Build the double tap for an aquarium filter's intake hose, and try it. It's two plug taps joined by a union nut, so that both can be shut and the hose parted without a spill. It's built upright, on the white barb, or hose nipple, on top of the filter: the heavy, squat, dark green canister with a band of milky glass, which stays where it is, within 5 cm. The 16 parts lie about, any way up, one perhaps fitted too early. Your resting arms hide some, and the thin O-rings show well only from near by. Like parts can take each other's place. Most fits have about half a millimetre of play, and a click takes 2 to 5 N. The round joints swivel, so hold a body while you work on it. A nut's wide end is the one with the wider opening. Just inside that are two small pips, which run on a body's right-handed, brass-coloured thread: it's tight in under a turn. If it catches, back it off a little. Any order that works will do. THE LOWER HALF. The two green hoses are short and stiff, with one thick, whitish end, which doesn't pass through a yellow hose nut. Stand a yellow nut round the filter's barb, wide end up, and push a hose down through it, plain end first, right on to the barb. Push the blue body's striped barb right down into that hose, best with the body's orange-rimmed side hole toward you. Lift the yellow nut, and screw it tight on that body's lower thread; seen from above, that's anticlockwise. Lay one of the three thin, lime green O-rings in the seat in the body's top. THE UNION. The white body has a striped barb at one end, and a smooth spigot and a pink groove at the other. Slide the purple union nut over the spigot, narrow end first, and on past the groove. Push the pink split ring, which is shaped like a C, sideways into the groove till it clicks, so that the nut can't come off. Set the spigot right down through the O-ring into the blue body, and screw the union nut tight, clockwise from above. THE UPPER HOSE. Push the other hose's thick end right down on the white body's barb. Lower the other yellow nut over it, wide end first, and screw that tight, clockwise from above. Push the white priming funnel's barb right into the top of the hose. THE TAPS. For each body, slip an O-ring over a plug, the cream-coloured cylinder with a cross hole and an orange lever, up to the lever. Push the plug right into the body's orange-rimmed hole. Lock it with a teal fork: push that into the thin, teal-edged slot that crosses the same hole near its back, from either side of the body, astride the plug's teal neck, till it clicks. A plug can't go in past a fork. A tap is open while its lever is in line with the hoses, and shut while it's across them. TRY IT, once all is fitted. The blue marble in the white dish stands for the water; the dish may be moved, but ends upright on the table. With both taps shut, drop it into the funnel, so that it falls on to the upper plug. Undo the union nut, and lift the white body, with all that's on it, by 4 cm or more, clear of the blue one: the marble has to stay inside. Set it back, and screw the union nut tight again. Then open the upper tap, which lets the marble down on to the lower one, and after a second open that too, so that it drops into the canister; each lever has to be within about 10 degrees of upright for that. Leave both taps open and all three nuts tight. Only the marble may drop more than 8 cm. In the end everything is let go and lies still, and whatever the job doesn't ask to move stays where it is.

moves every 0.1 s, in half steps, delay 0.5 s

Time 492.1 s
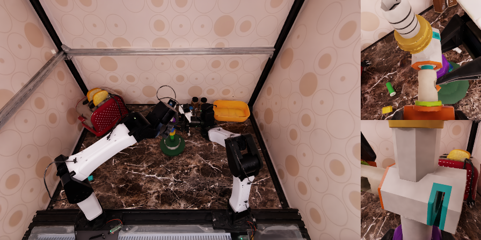C550 R487660382400503505505500600040 L482646369512568572587528459045

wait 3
L500498500
L501500503
L504500506
L505500510
L507500515
L510500520
L511500523499500502490
L512500525
L510502525
L511502523
L507502515
L507500517
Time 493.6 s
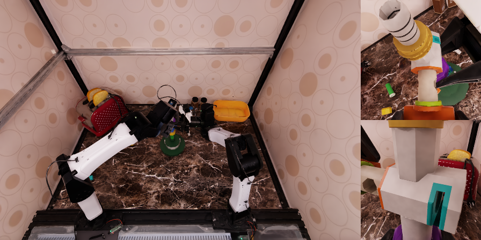C550 R487660382400503505505500600040 L483646370512568572587528459045

L507500517
L507500517498500499490
R499500497 L505498515501500498490
R498500495500498500490 L507496511
R498500493 L507494511503498497490
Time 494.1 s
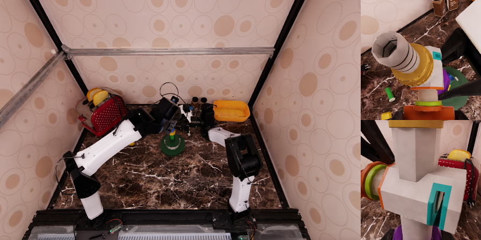C550 R487660382400503505505500600040 L485646374512568572587528459045

R496500492502496501490 L508494513
R496500492 L508494513
R496498492 L508494513
R496500492 L508494513
R496500492 L508494513
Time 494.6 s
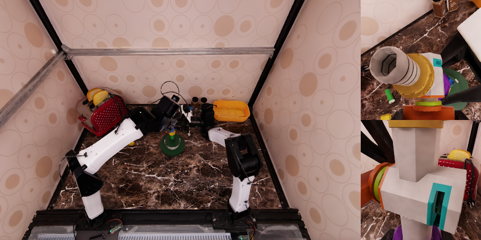C550 R487660382400503505505500600040 L486646375512568572587528459045

R496500492 L508494513
R496500492 L506494513
R494500492 L506494513504500495490
R494500492 L507494511504498495490
R494500492 L507494511504498495490
R495500490 L505494510
R495500490503494499490 L506494508
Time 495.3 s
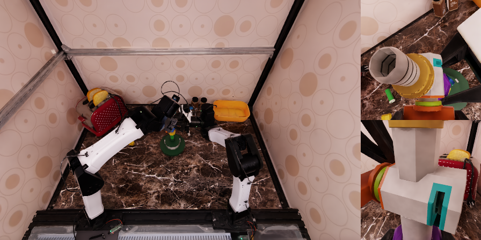C550 R487659382400503505505500600040 L486646376512569572587528459045

R495500490504494499490 L506494508
R495500490504494499490 L504494508
R495498490504494499490 L504494508
R495498490504494499490 L504494508
R495498490504494499490 L504496508
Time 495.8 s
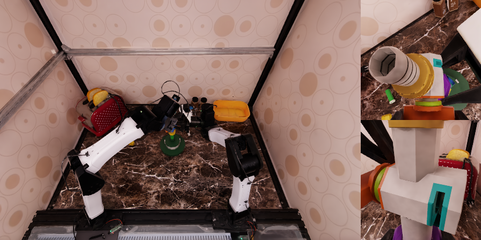C550 R487659383400503506506501600040 L486646376512569572587528459045

R495498490504494499490 L504494506
R493498489504494499490 L504496506
R493498489504494499490 L502494505
R493498489504494499490 L502496505
R493498489504494499490 L502496505
R493498489504494499490 L502494505
R493498489504494499490 L502496505
R493498489504494499490 L502494505
R493498489504494499490 L502496505
R498498495504498499490 L501500503501502498490
R502500501503500499490 L497504501500504500490
L498506499
L499506502
L499504502
R499498496504496499490 L501502504500502500490
R497498490506494500490 L504498508503500499490
R496498488506492500490 L504496508503500497490
R493496485506492500490 L505494510
R493498485506492500490 L505494510506500496490
